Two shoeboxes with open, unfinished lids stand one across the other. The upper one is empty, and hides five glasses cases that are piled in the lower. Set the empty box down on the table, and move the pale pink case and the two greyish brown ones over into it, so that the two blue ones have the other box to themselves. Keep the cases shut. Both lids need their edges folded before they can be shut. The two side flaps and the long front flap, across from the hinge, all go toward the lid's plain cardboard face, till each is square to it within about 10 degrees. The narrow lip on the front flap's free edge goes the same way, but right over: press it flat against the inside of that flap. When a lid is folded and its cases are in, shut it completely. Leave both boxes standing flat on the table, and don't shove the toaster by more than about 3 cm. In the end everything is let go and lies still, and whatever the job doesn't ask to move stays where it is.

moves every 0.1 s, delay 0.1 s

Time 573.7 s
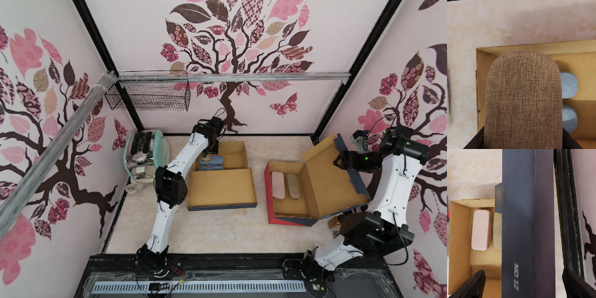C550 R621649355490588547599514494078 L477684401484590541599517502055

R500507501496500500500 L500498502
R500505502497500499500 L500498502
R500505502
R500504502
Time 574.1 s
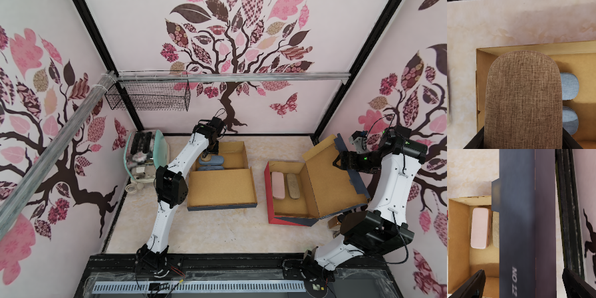C550 R621650355490589545599514494078 L477683401483589542598517503055

R501502501
hold
hold
hold
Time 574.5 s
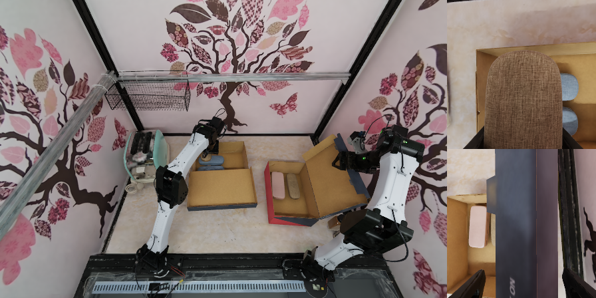C550 R621651356491590543599513494078 L477683401483589542598517503055

R500498500
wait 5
R497497501501500501500 L511491493501506499500
R494496502501500502500 L522482487503511498500
R492495502502500503500 L530476482504515497500
R491496501502500503494 L535469477504518496500
R490496501502500504494 L536465476505519495500
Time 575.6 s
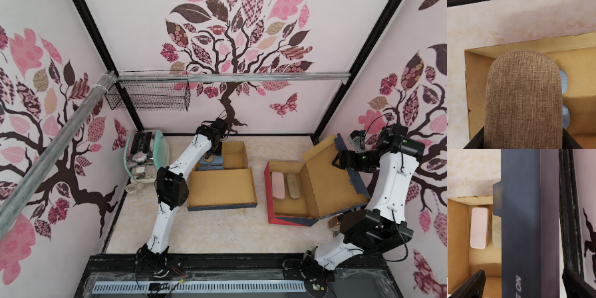C550 R620650356491589544599513494077 L483682399487588545598517495055

R489495501502499504500 L533467478505518494500
R493495500502499504488 L535475476504519495500
R497495499502499503494 L537482474503519495500
R501496499502499502491 L538486475503519495500
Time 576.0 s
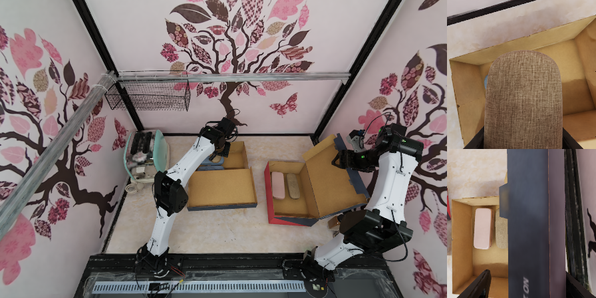C550 R619649356489589545599515494063 L495673392499586551596514477055

R503498499501499503488 L540489474503519495500
R505500499501499503494 L541489475504519494500
R506501500501499503488 L541488475505519494500
R506502499500498502488 L542488474505519494500
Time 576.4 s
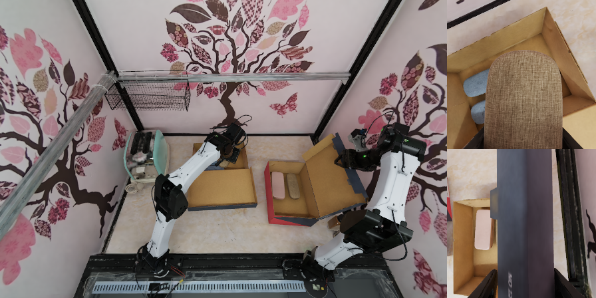C550 R619648356489588545599516493053 L506673385508586551592513463055

R507501500500498502488 L543487474505520493500
R507501500500498501488 L542487475505519493500
R508500499501499501488 L541487475505519493500
R508500499501499501488 L542487475505519493500
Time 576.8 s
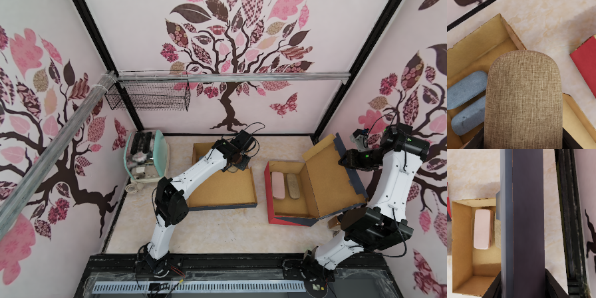C550 R621648356488589545598516493034 L519673378520584551584512447055

R508499499501498501488 L541487474504519493500
R509499499501498502488 L542487473504520493500
R508499499501498502488 L543488473504520493500
R507500499500498502490 L542489474504520494500
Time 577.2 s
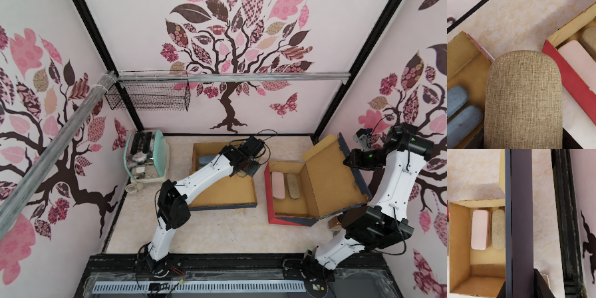C550 R624647356489588546599516494016 L531672371531581550574512434055

R505501499500499502493 L543491474504520494500
R503501499 L545493474504520494500
R501502499 L546494476504520494500
R501502499 L549496476504521494500
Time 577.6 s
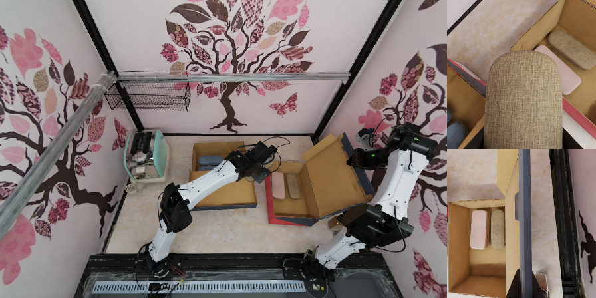C550 R625647356489588545598516493007 L543670363542578546562512423055

R501502499 L549498476503521494500
R501502499501499502507 L548498476503520494500
L548500475503521494500
R501502500 L548501474503521494500
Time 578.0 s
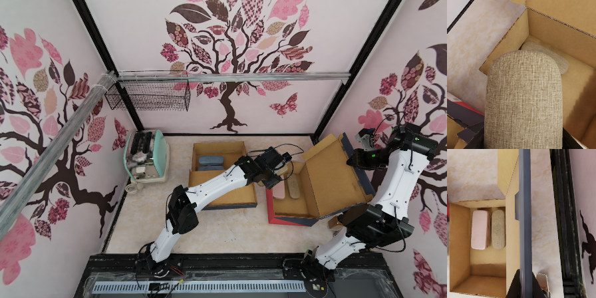C550 R625647356488588546598517493006 L556671356551576541549513414055

L546502475503521494500
L545508475503521494500
L544512475503521494500
L541513477503521495500
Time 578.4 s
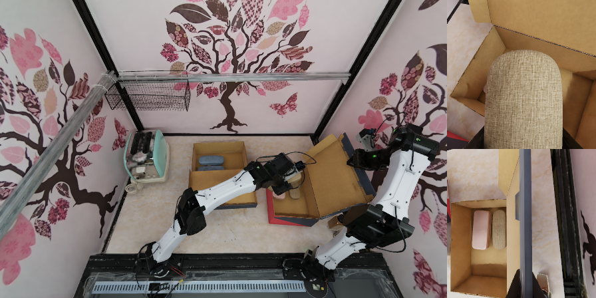C550 R625647356487588546598518494006 L568673349559573533533515407055

L533508482502517495500
L528506485502515494500
L524503486501513494500
L524503487501513494500
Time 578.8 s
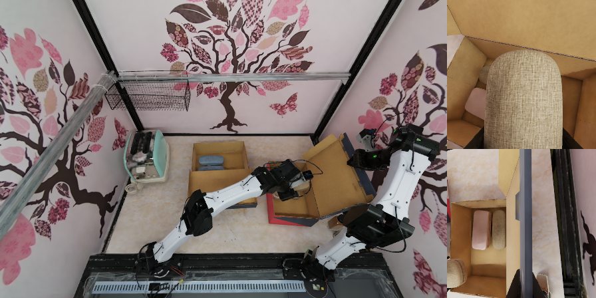C550 R626647356487588546598518494006 L575678345564572526521516404055

L524506487501512495500
L521507487500511496500
L519505488500510496500
L517501489500509495500
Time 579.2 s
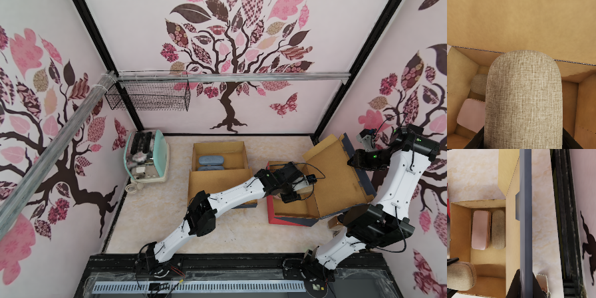C550 R626647356487588546598518494006 L580681343566572522514517403055

L516500490500509495500
L516501489500509495500
L516502489500509495500
L514501491500507496500
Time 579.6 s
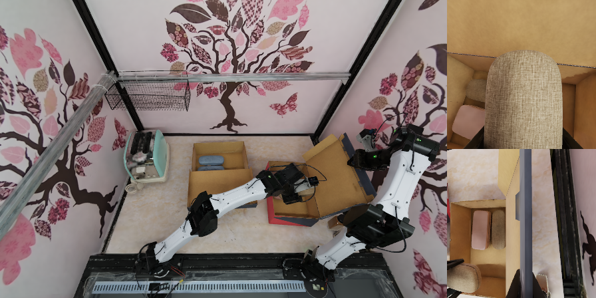C550 R626647356487588546598518494006 L582682341567571520511518402055

L512499492500506496500
L511498493500505496500
L509498494499505496500
L509498494499505496500
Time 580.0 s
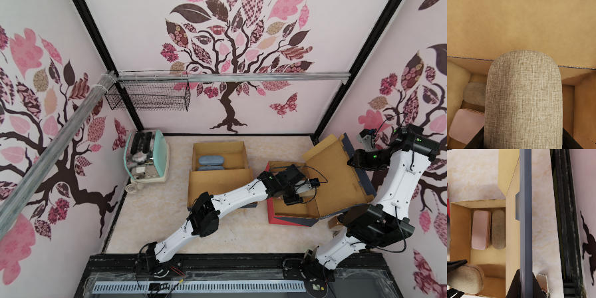C550 R626647356487588546598518494006 L583683341568571519509518402055

L508498494499505496500
L507498495499504496500
L505498496500503497500
L503501498
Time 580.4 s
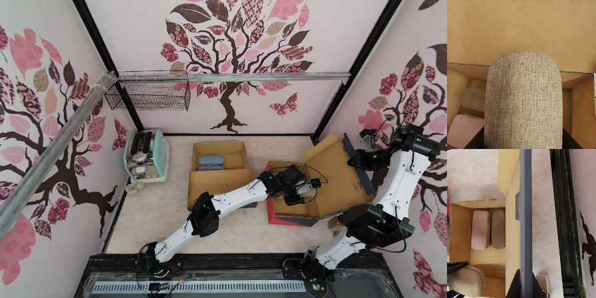C550 R626647356487588546598518494006 L585682340571569517507518402055

L500503498
L499505499
L498506499
L498504500
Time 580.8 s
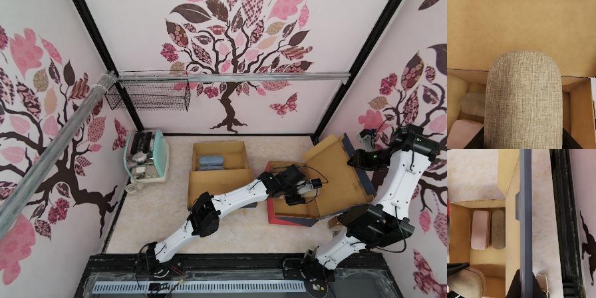C550 R626647356487588546598518494006 L586682339572567516505518402055

L498503500
L498502500
hold
hold
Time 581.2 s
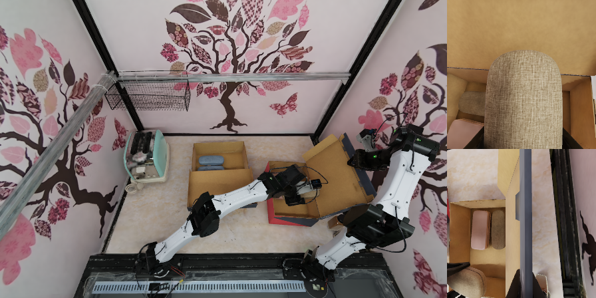C550 R626647356487588546598518494006 L585683339572568516505517402055

L500497501
L500496501
L500496501
L499510500499500503500
L498524498498500506500
L498538497497500508500
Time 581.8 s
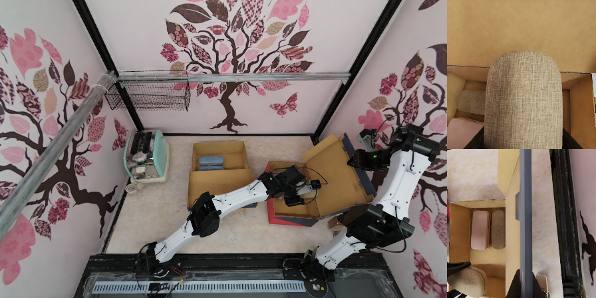C550 R626647356487588546598518494006 L585685339571569515505517402055

L498548497496500510500
L497554497496500511500
L496556498496500512500
L496554499496499511500
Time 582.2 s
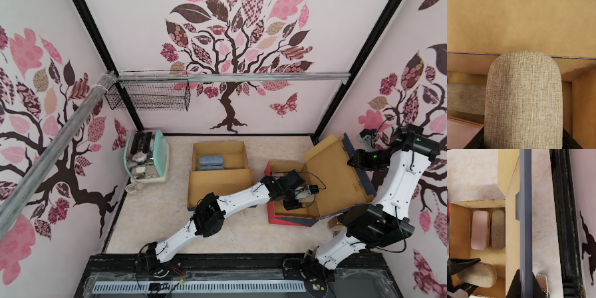C550 R626647356487588546598518494006 L585696338566574513503514401055

L496550500497499510500
L498538500498499507500
L500527501499499505500
L501520501500499503500
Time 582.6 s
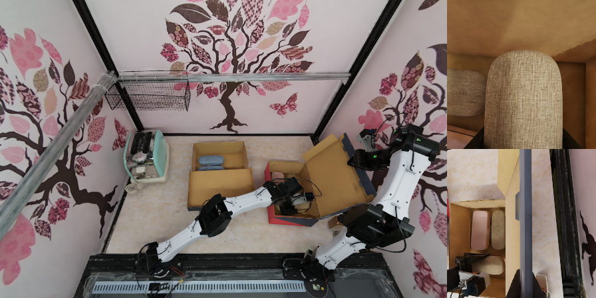C550 R626647356487588546598518494006 L583712337558581509502510401055

L501519502500499502500
L500514502
L500512502
L499510502
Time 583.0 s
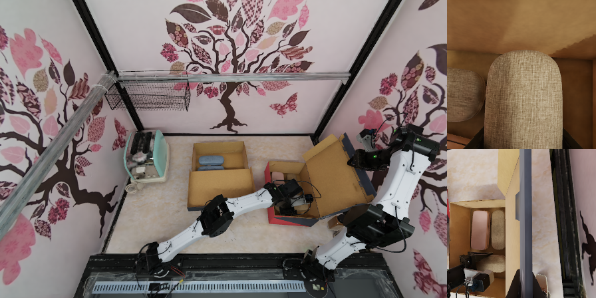C550 R626647356487588546598518494006 L584715337557582509502510401055

L499510502
L498510502500499502514
L498510502500499502513
L498509501500499502509
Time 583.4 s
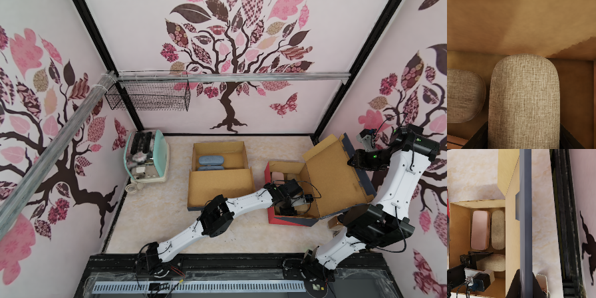C550 R626647356487588546598518494006 L584715337557581510502510401063

L497509501
L497508500
L498505500
L494489503
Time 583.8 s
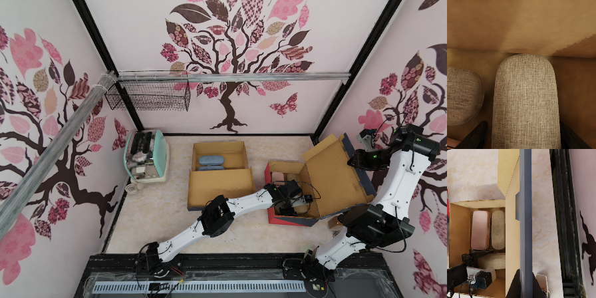C550 R626647356487588546598518494006 L584717338556582510502510401067

L491474506
L489459509500500498500
L490445510501501496500
L491449509502501495500
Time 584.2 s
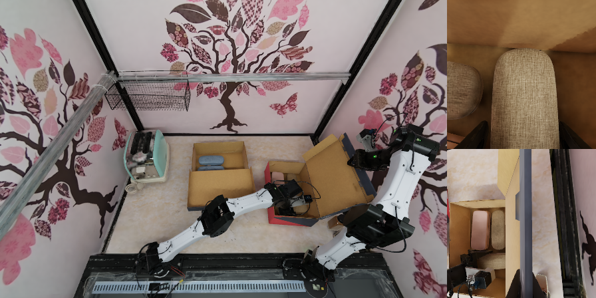C550 R626647356487588546598518494006 L582717338554584509502510400067

L495436507503501491500
L499426503504501488500
L500424501504501487500
L500424501505501486500
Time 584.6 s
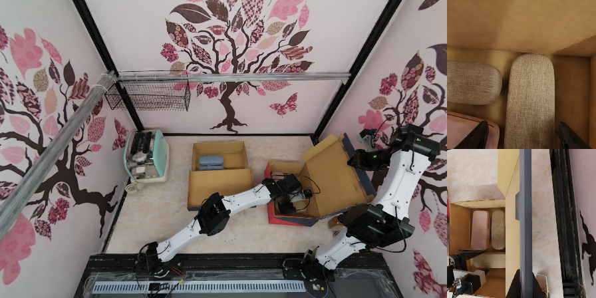C550 R626647356487588546598518494006 L581706340557581511503512401067

L499428500505502486500
L499432500504502486500
L499431500505502486500
L500428500505501485500
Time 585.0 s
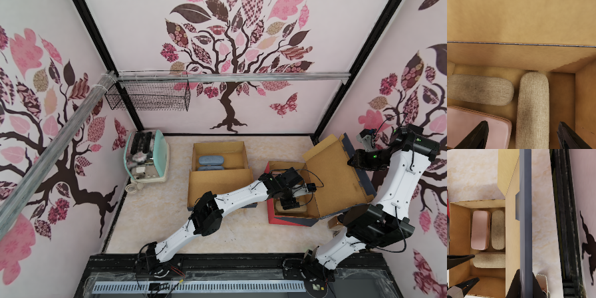C550 R626647356487588546598518494006 L582691340564575515504516401067

L498428501505501486500
L489443497507500490500
L479455493510499494500
R499501500499500492514 L467466489513498497500
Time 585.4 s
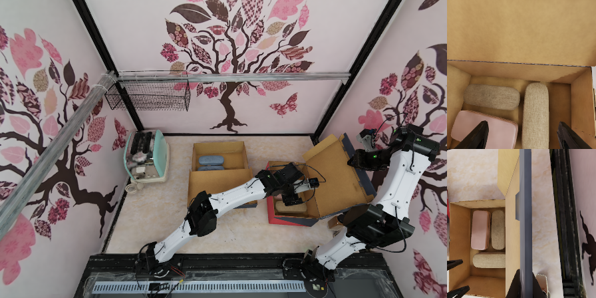C550 R626647356487588546598518494006 L580681340569570517505519402067

R498503500498500484500 L463470489517496499500
R499500500499500477500 L463471486519496499500
R502495499501501475493 L464471486521495499500
R504493499502502480494 L471472492518496498500
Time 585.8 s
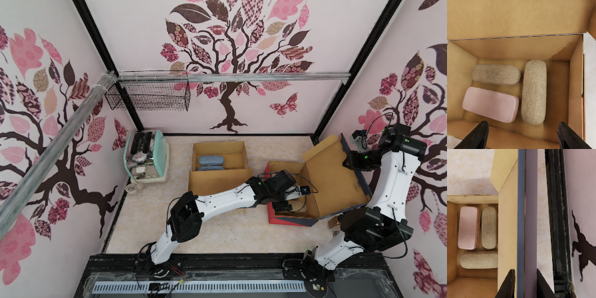C550 R625650357499590543600503495019 L568681334564572527506530405067

R504494499501502482500 L469473495518495498500
R504495498500501483500 L466476495519494499500
R503495498500501483500 L461480492519494500500
R503494498501501482500 L460478489520494501500
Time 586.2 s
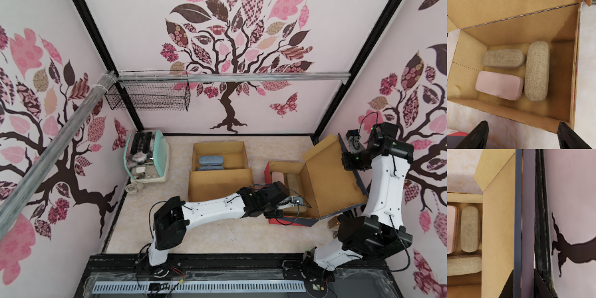C550 R625650357517589543598483496015 L557681330558571540507544411067

R502494498501501482500 L460477490520494500500
R502494498501501482500 L459478492520493501500
R501494498501500482500 L457481493520492501500
R501494498500500482500 L456483493520492502500
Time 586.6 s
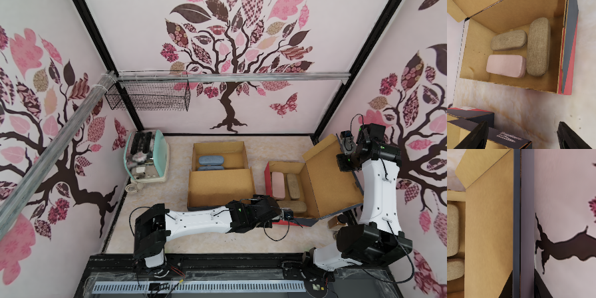C550 R625650357536583543592462495015 L544680323552566554506561421067

R502495498500500483500 L457485493519492502500
R505496498499501481500 L456486494520492502494
R506498497497501478500 L455488496520491502494
R507499497496501480500 L461489499517492501500
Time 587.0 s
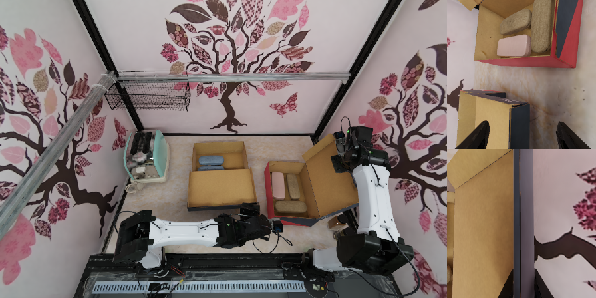C550 R623649357548576544586449495017 L533681319546560566504572431064

R508500496495501478495 L461491502517491502488
R509501496495501476505 L459494504518491502494
R508502497494501473500 L457500506519492503488
R509502497494502471500 L458504509519492503488
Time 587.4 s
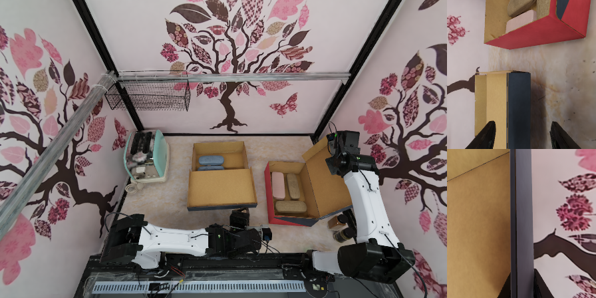C550 R623648357562564545573432495016 L521684317538552576501582443052

R510503497494503471504 L464504513518492501488
R508503497494503472500 L468504514518492500488
R506503497494502473504 L475508515515494499488
R505502498493501476504 L481510515512495497488
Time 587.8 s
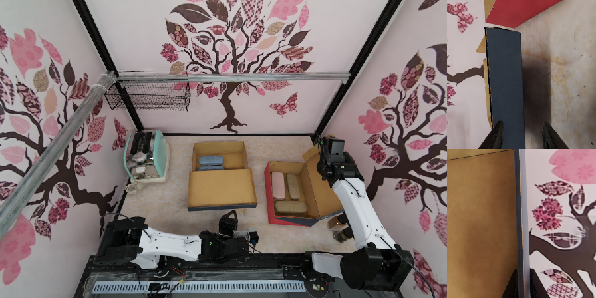C550 R624647357580542542549413494011 L510691319530542585496590457034

R504502498494501482500 L488506513509496496488
R503503498494500489505 L494507513506497495488
R503504498494500495500 L497506512505497495488
R504506498495500498500 L497507511503497495490
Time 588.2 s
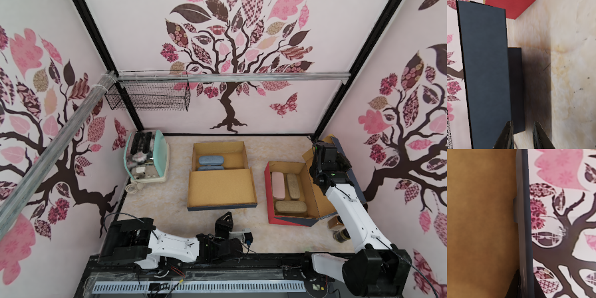C550 R624647357587528541533406495007 L506697322529537589496593463017

R504507498495500499500 L498506509503498496492
R504507498495500499500 L498504508502498496494
R504507498495501499500 L497503507502499497495
R504507498495501499500 L497503506501499497500
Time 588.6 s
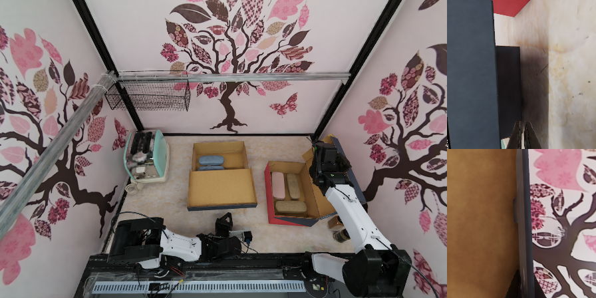C550 R624647357587527542532405495007 L506701324528535589498593465001

R504507498495501500500 L497504506
R503507498495500500500 L497505505
R503507498495500500500 L497504504
R504507498495500500500 L497502503500500498504
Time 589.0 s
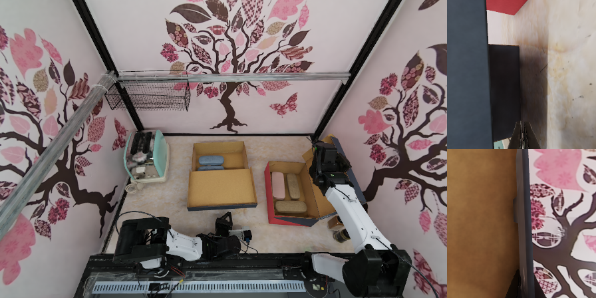C550 R624647357587527542532405495007 L506703325528534590499594465000

R504507498495500500500 L498500502
R504507498495501500500 L497499502
R504507498495501499500 L497500502
R504507498495501499500 L496500502
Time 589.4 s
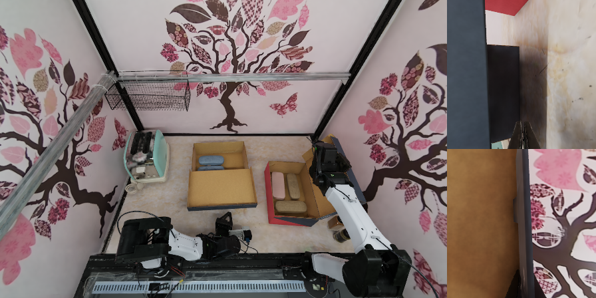C550 R624647357587527542532405495007 L506703325528533590499594466000

R504507498495501500500 L496500502
R503507498495500500500 L497500501
R503507498495500500500 L499498500
R504506498495500500500 L500497500
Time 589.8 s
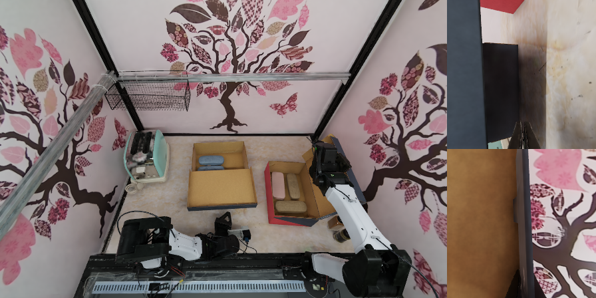C550 R624647357587527542532405495007 L505704326528533590499594465000

R504506498495501499500 L500497500
R504506498495501499500 L500497500
R503506498495501499500 L500497500
R503507498495500500500 L500497500
R503507498495500500500
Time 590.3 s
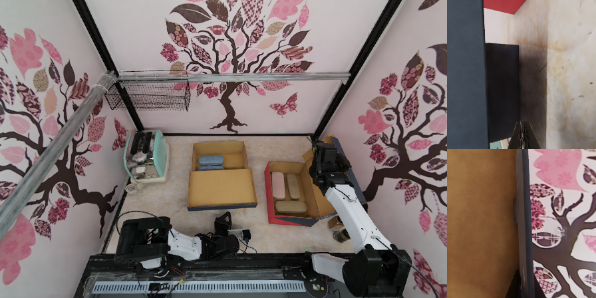C550 R624647357587527542532405495007 L506703326528533590500594465000

R503507498495500500500
R504506498495501500500
R504506498495501499500
R503505498495501499514 L503503509500500500490
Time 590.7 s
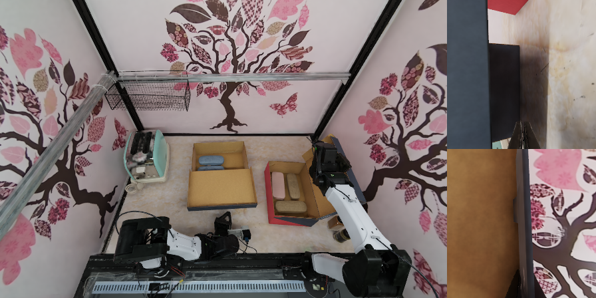C550 R624647357587527542532405495007 L506703326529533590500594465000

R502503499496501500509 L505505517
R500502499496501500517 L508506522
R499496500499500500510 L512507522
R494491501500500500525 L512491513499502501500
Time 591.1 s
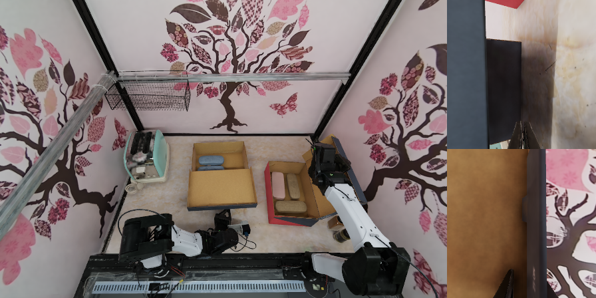C550 R624649356587529540531405500025 L505704331526533591501594465000

R489485501502500501518 L512473507498503499500
R480477509505498503519 L512458502498503498500
R473469516510497505509 L507451500497502499500
R479469515512498505505 L504466501497501501500
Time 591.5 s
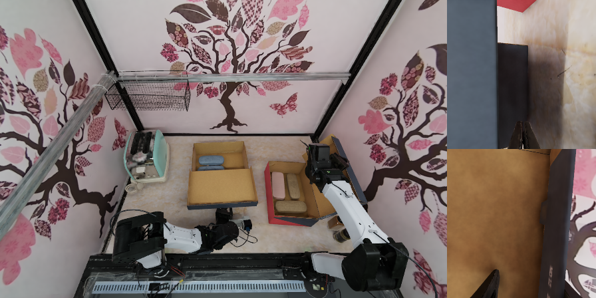C550 R620650358586533540532406510053 L507696334528534590502593464000

R481467514515499506506 L501470504496500503500
R482466515516499507506 L498472507495500504500
R477463520517498508500 L497465509495500503500
R475462522518497509506 L497456514495500500500
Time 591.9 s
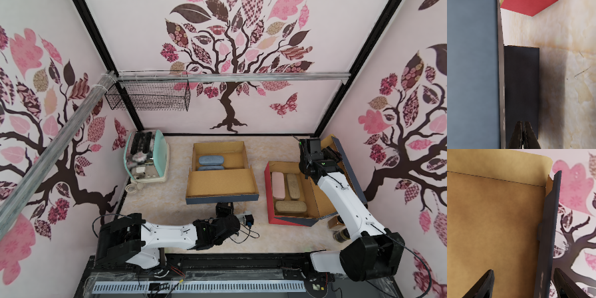C550 R612648363582536544535407511061 L507686335529537588501592461000

R475463521517497510506 L497456517495500501500
R476464521517497510500 L497460518494500502500
R484468514516499508500 L497464521494501503500
R493473507514501506500 L497466523494502503500
